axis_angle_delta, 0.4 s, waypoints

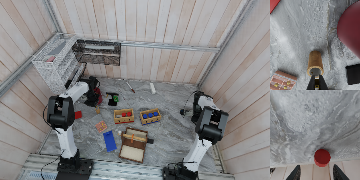R 337 -460 51, -15 -30 -94, 93 -37 -3, 48. L 379 283 83, 1 -1 -100, 96 -29 1, 7. Camera -106 -41 880, 64 4 -77, 9 -100 2

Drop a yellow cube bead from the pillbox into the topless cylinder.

right position: 0.6 -0.6 0.9; rotation: -0.93 -0.34 -0.16 3.3; gripper: 4.9
left gripper: 0.0
